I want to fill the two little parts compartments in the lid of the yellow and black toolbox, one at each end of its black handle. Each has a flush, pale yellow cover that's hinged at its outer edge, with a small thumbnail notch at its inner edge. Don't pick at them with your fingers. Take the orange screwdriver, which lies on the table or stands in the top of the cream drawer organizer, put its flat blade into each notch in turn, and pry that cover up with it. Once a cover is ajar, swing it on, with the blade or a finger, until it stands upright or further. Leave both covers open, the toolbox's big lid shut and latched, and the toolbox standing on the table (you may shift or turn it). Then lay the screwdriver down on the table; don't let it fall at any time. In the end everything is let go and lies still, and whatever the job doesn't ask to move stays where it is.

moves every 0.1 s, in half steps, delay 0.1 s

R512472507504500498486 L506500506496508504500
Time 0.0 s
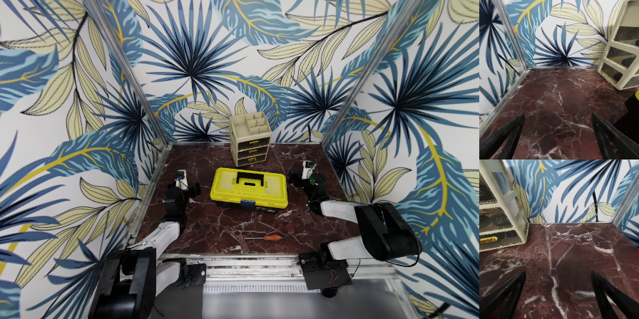C551 R588673369497534594600503502094 L442666352495527596600503504094

R523446511508502494486 L513500513490518507500
R533416518514502493492 L519500519487524513500
R523418519516502493500 L515492521491522512500
R505414512515494491485 L519496517489524511500
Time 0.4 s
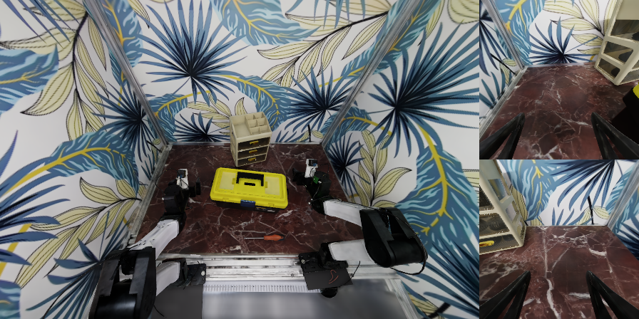C551 R591670369499533594600502500081 L443666353499531595600505499094

R488420501511488491486 L519500515487526513500
R484404495511484489492 L521498519485530513500
R488420497511488491500 L517496515489524511500
R473430489509484490485 L517500511489526511500
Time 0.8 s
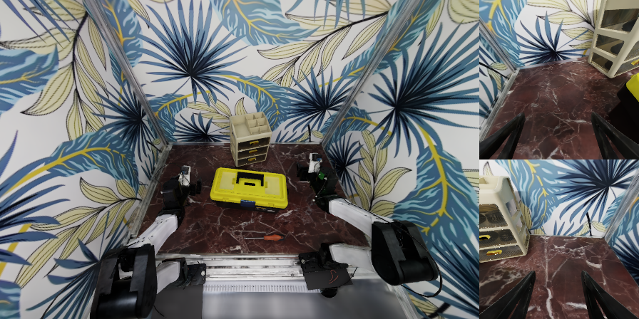C551 R590655370496525597600498504066 L445666356509538592598511486094

R457446478505478490486 L520502507487528511500
R443438471505472490493 L519500511487532513500
R451438479508476492500 L515496511491526510500
R445442473506474494500 L516498507489526509500
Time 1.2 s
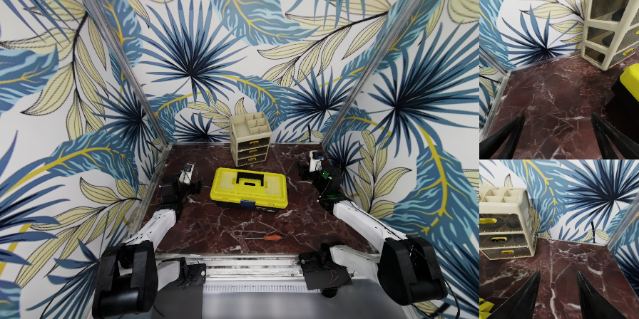C551 R586648367489523597599494513052 L447667357517544588595515474094

R438456465504472494500 L518502503487528509500
R424454454502466492500 L518498505487532511500
R442456465506474494500 L516496505491526510500
R444460463504474494500 L516500501489528509500
